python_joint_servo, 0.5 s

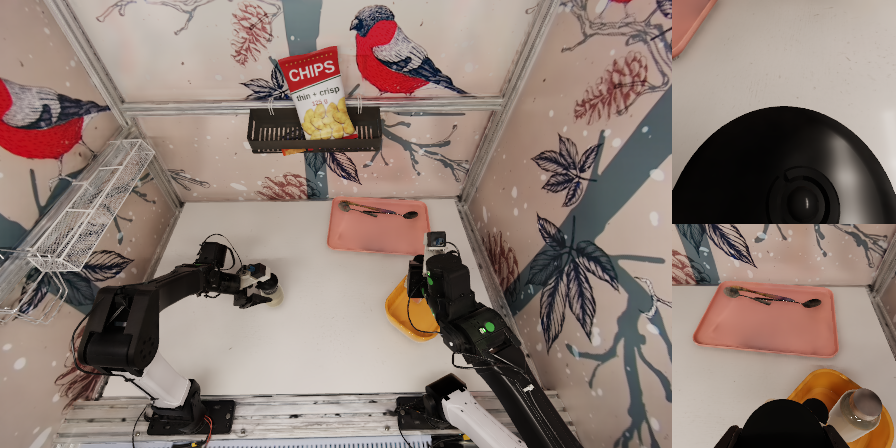R joints 24 42 52 -41 20 11, 259 -258 277, 87 0 -50, 0 -100 -1, 40. L joints -4 95 49 -23 52 72, 310 148 77, 15 -79 -59, -99 -12 -10, 60. Camera -124 -55 883, 65 0 -76, -2 -100 -1
right.servo_j([0.419, 0.732, 0.915, -0.721, 0.356, 0.197])
right.gripper.move(0.040)
left.servo_j([-0.069, 1.661, 0.862, -0.406, 0.908, 1.255])
left.gripper.move(0.060)

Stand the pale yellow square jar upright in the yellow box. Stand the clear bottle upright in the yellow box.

right.servo_j([0.236, 0.662, 0.830, -0.725, 0.351, 0.188])
right.gripper.move(0.025)
left.servo_j([-0.072, 1.661, 0.864, -0.424, 0.896, 1.255])
left.gripper.move(0.044)
